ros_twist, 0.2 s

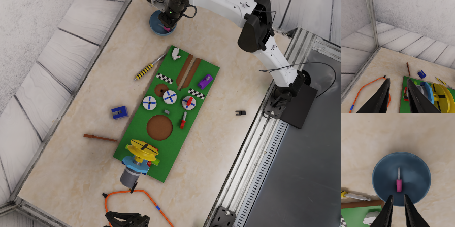R 543 -347 64, 22 1 -97, -15 -99 -4, 24. L 359 318 312, 90 9 -42, 20 -96 22, 33. Camera 318 72 845, 6 -12 -99, -89 -46 0

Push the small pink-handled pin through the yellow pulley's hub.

right_twist: {linear: {x: 0.017, y: -0.002, z: -0.046}, angular: {x: 0.00, y: 0.00, z: 0.00}}
right_gripper: {position: 0.023}
left_twist: {linear: {x: -0.001, y: 0.000, z: -0.002}, angular: {x: 0.00, y: 0.00, z: 0.00}}
left_gripper: {position: 0.033}
